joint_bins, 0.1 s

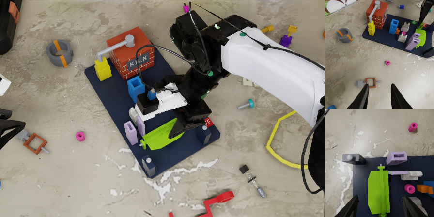R joints 31 120 98 -65 -33 -86, 301 -9 93, -26 49 -84, 88 47 0, 67. L joints 14 59 50 -48 37 43, 262 267 185, 55 -48 -68, -65 -76 1, 33. Camera 11 17 709, 46 -3 -89, -3 -100 2

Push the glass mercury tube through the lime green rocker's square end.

127 119 119 131 132 142 183 128 128 128 128 128 128 91
